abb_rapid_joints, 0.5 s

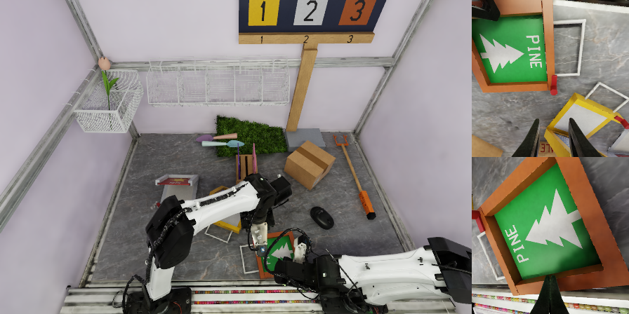R joints 84 66 28 -32 20 100, 86 -96 38, 37 25 -89, -30 -88 -37, 0. L joints -62 109 93 -72 -1 118, 199 -4 115, 1 -1 -100, -8 100 -1, 31. Camera -117 64 877, 63 -1 -77, -1 -100 0
T_ROB_R: MoveAbsJ [83.6,66.3,27.6,-32.2,20.0,100.4], vmax, fine, tool0;
T_ROB_R: g_MoveTo 0.0;
T_ROB_L: MoveAbsJ [-62.2,109.4,93.2,-72.2,-1.2,117.8], vmax, fine, tool0;
T_ROB_L: g_MoveTo 31.0;

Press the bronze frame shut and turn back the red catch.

T_ROB_R: MoveAbsJ [84.1,67.3,26.0,-30.3,19.0,101.6], vmax, fine, tool0;
T_ROB_L: MoveAbsJ [-62.2,109.2,92.7,-71.7,-1.2,117.8], vmax, fine, tool0;
T_ROB_L: g_MoveTo 32.4;
